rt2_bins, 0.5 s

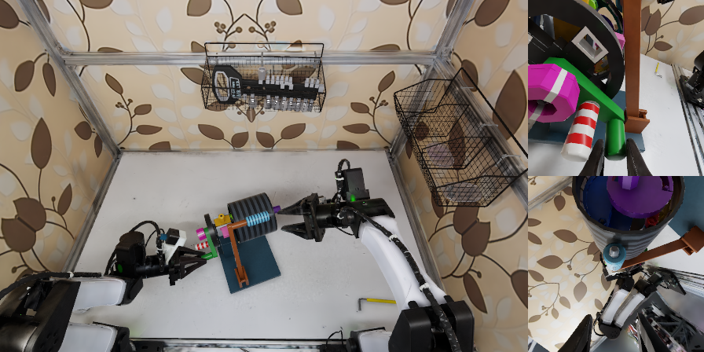R 267 -112 255, 12 91 -39, -62 -24 -75, 39. L 227 118 112, 27 -94 -22, -91 -33 27, 18. Camera -112 -78 901, 63 3 -78, 2 -100 -2

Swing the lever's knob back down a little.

0 128 128 128 128 128 128 146 140 134 121 134 111 126 218
